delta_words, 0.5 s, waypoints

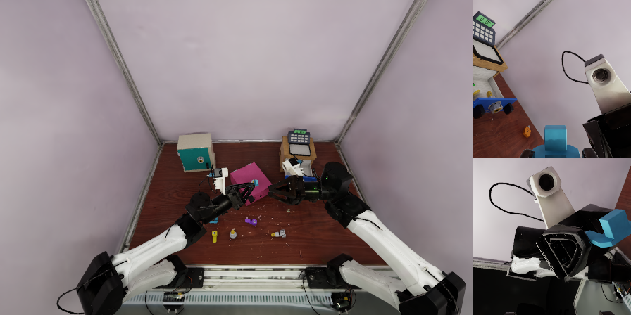R 107 536 307, -100 7 5, 8 98 20, 51. L 35 574 349, 83 -9 54, 29 -76 -58, 32. Camera 873, -1 77 64, 100 2 0

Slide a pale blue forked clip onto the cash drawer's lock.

R left 16 down 7 away 13 tipnear 1 cw 2 open 1 L left 26 up 10 near 51 tipnear 28 cw 9 tipright 20 close 32
